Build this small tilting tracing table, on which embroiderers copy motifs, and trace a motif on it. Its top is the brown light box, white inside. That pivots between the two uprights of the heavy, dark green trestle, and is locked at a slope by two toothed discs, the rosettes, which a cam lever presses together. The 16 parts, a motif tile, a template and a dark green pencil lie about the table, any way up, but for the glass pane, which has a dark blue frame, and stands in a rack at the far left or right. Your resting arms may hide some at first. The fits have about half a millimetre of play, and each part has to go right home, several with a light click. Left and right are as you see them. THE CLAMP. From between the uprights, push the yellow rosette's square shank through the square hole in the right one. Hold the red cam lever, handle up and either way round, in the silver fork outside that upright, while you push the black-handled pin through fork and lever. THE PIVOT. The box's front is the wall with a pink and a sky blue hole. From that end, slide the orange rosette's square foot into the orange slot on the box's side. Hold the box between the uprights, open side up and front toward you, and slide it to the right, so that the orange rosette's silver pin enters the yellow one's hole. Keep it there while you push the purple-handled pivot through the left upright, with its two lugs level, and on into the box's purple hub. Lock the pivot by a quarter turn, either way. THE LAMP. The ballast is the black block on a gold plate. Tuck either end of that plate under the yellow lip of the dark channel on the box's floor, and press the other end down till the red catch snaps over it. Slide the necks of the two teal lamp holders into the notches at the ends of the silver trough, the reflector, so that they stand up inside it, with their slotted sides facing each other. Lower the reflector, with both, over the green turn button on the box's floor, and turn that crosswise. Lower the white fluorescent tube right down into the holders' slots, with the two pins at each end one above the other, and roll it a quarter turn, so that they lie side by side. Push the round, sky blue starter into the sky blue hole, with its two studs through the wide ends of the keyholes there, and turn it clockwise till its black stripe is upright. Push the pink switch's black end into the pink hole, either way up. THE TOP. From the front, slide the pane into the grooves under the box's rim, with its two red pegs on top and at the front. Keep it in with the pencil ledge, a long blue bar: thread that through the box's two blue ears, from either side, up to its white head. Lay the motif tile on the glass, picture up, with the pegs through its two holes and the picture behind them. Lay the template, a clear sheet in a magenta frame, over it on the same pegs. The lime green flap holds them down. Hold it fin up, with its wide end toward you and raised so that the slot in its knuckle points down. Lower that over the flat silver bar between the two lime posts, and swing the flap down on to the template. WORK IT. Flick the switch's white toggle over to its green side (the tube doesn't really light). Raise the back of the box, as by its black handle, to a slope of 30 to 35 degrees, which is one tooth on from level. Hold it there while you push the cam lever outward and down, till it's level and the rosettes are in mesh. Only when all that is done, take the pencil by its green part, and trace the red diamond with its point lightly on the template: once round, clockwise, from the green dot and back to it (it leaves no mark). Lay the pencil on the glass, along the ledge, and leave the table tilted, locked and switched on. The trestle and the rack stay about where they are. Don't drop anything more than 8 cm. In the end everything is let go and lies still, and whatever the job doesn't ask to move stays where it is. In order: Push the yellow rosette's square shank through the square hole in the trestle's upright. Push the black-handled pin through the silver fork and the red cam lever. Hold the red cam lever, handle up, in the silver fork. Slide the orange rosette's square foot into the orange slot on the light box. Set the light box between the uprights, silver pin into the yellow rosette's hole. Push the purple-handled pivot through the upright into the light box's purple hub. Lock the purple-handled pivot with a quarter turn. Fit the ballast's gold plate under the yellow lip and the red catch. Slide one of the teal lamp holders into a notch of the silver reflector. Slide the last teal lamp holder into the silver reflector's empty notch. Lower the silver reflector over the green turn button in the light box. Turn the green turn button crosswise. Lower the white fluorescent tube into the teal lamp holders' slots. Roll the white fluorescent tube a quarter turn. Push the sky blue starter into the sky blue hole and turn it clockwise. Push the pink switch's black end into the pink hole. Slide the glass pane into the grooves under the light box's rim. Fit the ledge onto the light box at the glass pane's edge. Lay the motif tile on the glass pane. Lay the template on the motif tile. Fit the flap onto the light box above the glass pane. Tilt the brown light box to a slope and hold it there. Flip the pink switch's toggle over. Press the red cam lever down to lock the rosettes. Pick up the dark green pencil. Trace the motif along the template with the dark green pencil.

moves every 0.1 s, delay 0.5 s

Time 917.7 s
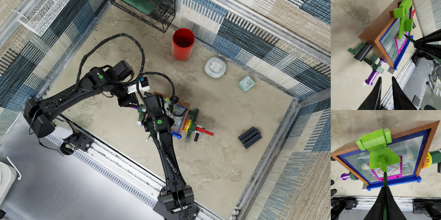C580 R494755284508598520582505443007 L469755301552579466526447419021

R502496500
R502496500
R502496500
R502496500
R502497500
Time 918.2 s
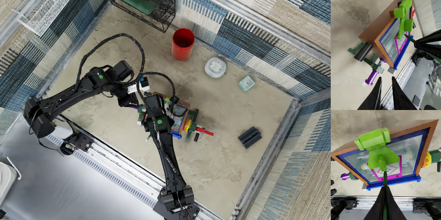C580 R494755284508598520581505442007 L469755301552579466526447419021

R501498500
R501499500
hold
hold
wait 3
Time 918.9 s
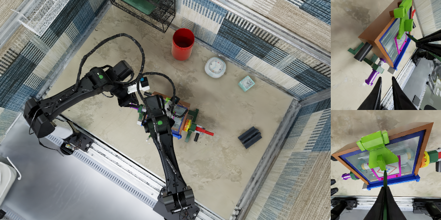C580 R495754284508597521581506442007 L469755301552579466526447419021

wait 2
R499502501
R498503501
R499505501
R499506502
R499507502498500500495
R500507502
R500508502
R500509503
R499509503
R499510503
R499510503
R499510503
R499510502
R499510502
R500511500
R500511499
R502510497
R502507497
R503506495
R504505494
R505504493
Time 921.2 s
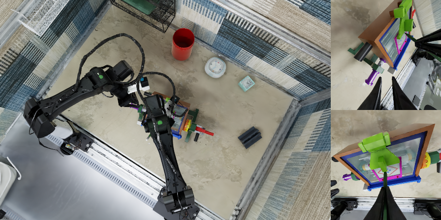C580 R494755285508597522581506442007 L469755301552579466526447419021

R506503491
R507504490
R508504489
R510504488
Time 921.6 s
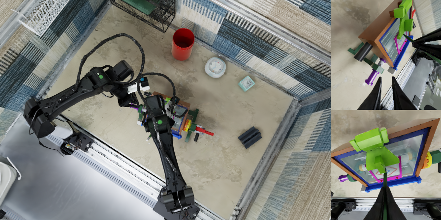C580 R495757284508598520581505442007 L469755301552579466526447419021

R510505487
R510505487
R509505487
R509504487
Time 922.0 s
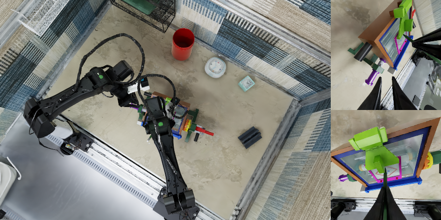C580 R495757284508597523581507442007 L469755301552579466526447419021

R508504488497500500495
R508504489497500500495
R506504490497500500495
R506503491497501500495
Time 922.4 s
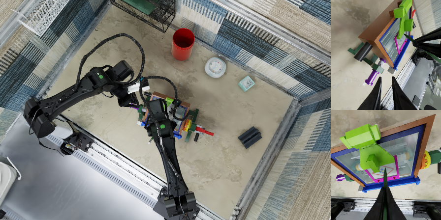C580 R497757282507597523581507442007 L469755301552579466526447419021

R505503491497501499495
R505503491497501499495
R505503491497501499495
R505503492497501500495
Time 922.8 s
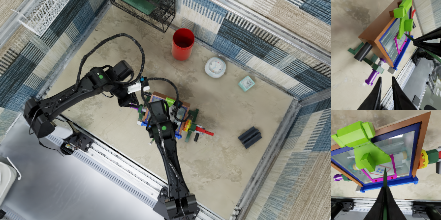C580 R498758281507597523581508442007 L469755301552579466526447419021

R504502493
R503502495
R501501496
R500501498
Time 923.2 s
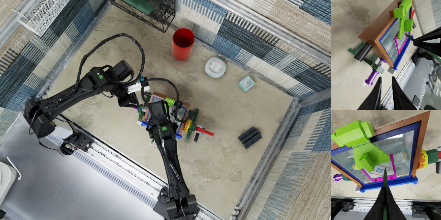C580 R498758280507597523581507442007 L469755301552579466526447419021

hold
hold
hold
hold
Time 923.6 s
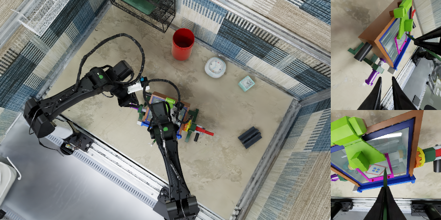C580 R499758279508597521581506441007 L469755301552579466526447419021

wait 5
R500500499
hold
R500501499
hold
hold
hold
hold
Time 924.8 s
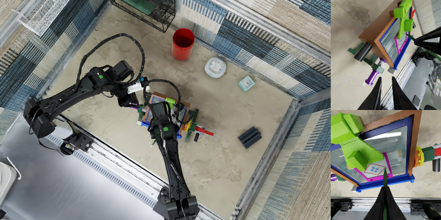C580 R499759279508598520581506441007 L469755301552579466526447419021

hold
hold
hold
hold
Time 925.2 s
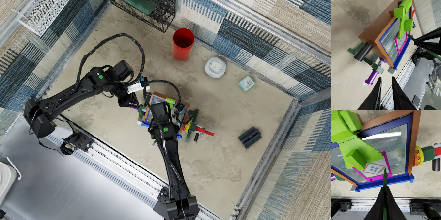C580 R499759278508598520581506441007 L469755301552579466526447419021

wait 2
R498500501
R497500500
R496501500
R495501500
R493502499
R492503499
R491503498
R488504498
R486505497
R485505497
R484505497
R484505497
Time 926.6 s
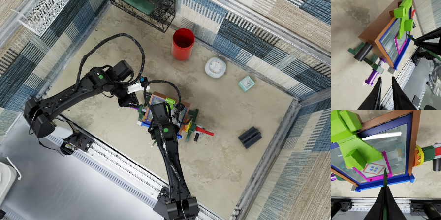C580 R499759278508598521581506441007 L469755301552579466526447419021

R484505498
R484504499
R485504500
R485503500
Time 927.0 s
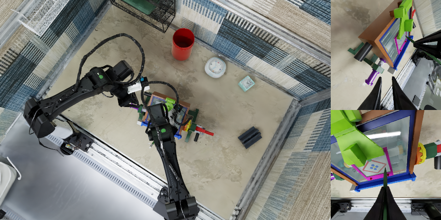C580 R497760277509598520581504441007 L469755301552579466526447419021

R486502501
R487502502
R489501502
R490500503
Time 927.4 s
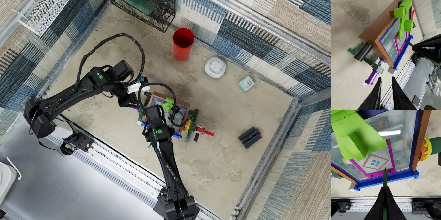C580 R495761276509598519581504441007 L469755301552579466526447419021

R491500503
R491500503
R491500503
R493500504
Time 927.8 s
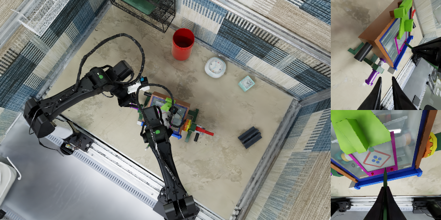C580 R493762275509598518581504441007 L469755301552579466526447419021

R497500503
R500500503
hold
hold
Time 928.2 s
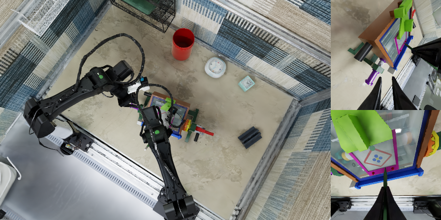C580 R492762275509598519581504441007 L469755301552579466526447419021

hold
hold
hold
hold
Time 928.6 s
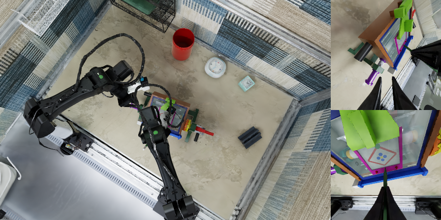C580 R491762275507598520581506441007 L469755301552579466526447419021

hold
hold
hold
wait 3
R500499502
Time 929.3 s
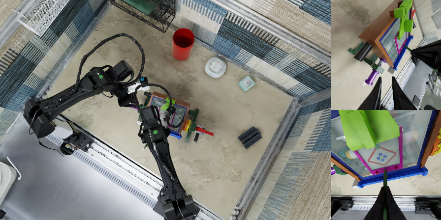C580 R491762275508598519581505441007 L469755301552579466526447419021

R500498503
R499498504
R498497505
R497496507
R496496509
R495495510
R495495511
R495495512
R495495511
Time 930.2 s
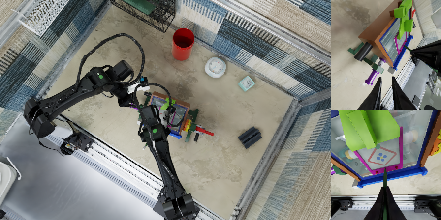C580 R491762275508598518581504441007 L469755301552579466526447419021

R494495511
R494495511
R494495511
R495495510
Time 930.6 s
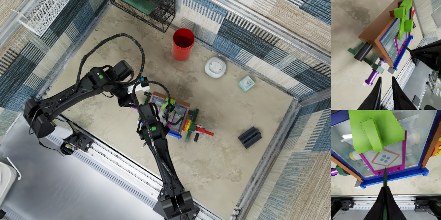C580 R490761277508598517581504441007 L469755301552579466526447419021

R496496509
R497496508
R497497507
R497497506
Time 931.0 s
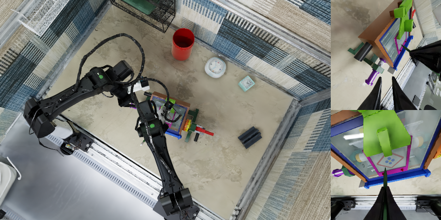C580 R488760280508598518581504441007 L469755301552579466526447419021

R498498505
R498498504
R498498504
R498498504
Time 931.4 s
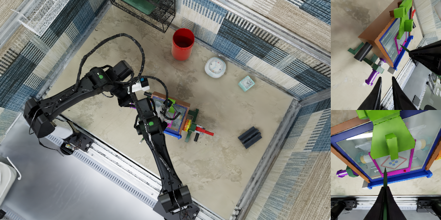C580 R488759281508598518581504441007 L469755301552579466526447419021

R498498504
R498498504
R499499503
hold
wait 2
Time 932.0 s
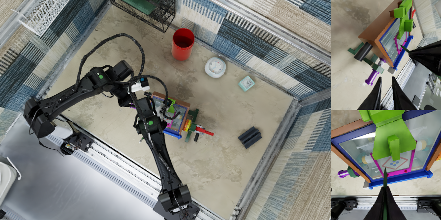C580 R487759282508598519581504441007 L469755301552579466526447419021

hold
hold
hold
hold
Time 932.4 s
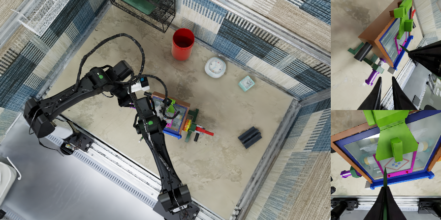C580 R487759283508598520581505441007 L469755301552579466526447419021

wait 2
R501500500
R502500500
R503499500
R505499500
R506498501
R507497501
R508497501
R510496501
R512495502
R514495502
R516494503500500499495
R518494503
R519494503
R517495501
R516496500
R516497499
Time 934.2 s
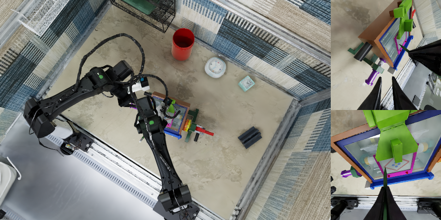C580 R487758283506598519581506442007 L469755301552579466526447419021

R515497499
R514498498
R514497498
R513498497
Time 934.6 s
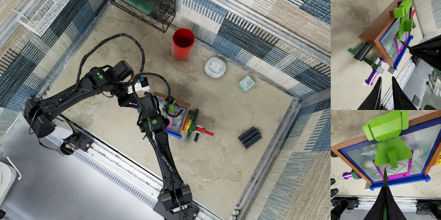C580 R490757285507598521581507442007 L469755301552579466526447419021

R512499497
R511499496
R511499497
R511499496
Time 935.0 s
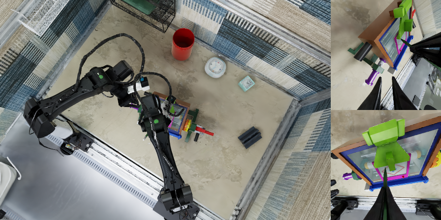C580 R491757285506598521582507443007 L469755301552579466526447419021

R509499496
R506500496
R505500496
R504500497
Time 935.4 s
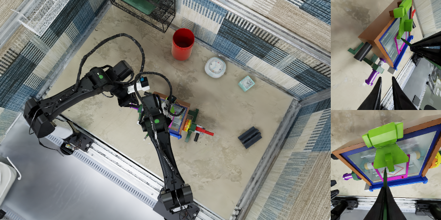C580 R492757285506598521582507443007 L469755301552579466526447419021

R503500497
R502501498
R502500498
R502500498
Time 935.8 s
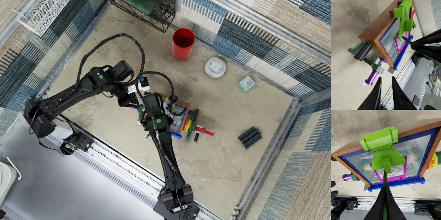C580 R493756285507598521582507443007 L469755301552579466526447419021

R502500498
R501501498
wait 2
R497501499
R497501500
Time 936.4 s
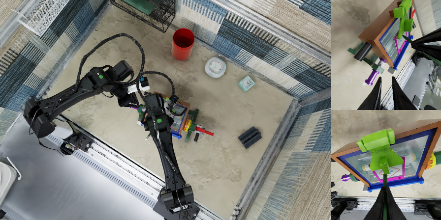C580 R494756285507598520581506442007 L469755301552579466526447419021

R496501500
R496500500
R497500500
R497500500
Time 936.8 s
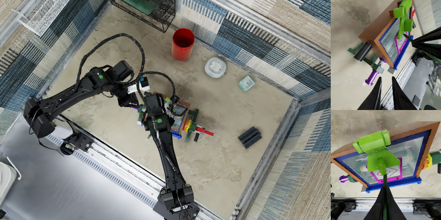C580 R495756285509598520581504442007 L469755301552579466526447419021

R497500500
R497500500
R495493496 L488494508505497499500
R494487492 L476489516509495498500
R494482490 L470486520512493498500
R493478490502497502495 L465482522515493498500
R490474493504493503495 L463484520516493499500
R489474494505491503495 L464489518515494500500
R487478497505487504495 L462490518515493501500
R486482499505484505495 L461489518516493501500
R486485500505484505495 L464491516514494502500
